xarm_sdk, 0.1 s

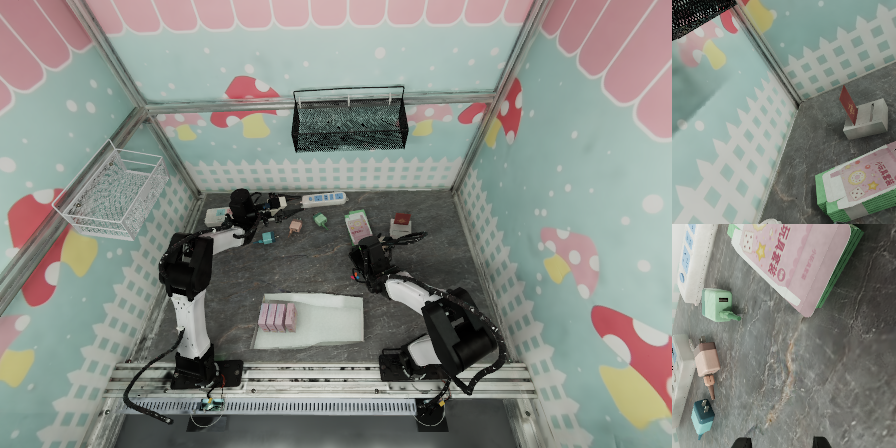R 342 -153 94, 73 30 -61, -45 -46 -77, 26. L 477 33 209, 24 -97 1, -81 -21 -55, 34. Camera -152 -93 922, 60 0 -80, -3 -100 -2
right.set_servo_cartesian([342.5, -153.3, 93.7, -128.6, -11.5, -58.6])
right.set_gripper_position(237)
left.set_servo_cartesian([477.3, 33.1, 209.4, -88.7, -56.9, -167.1])
left.set_gripper_position(310)

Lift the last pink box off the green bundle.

right.set_servo_cartesian([360.1, -178.5, 118.5, -119.2, -5.7, -70.6])
right.set_gripper_position(233)
left.set_servo_cartesian([476.8, 32.8, 212.5, -89.1, -57.8, -167.9])
left.set_gripper_position(313)
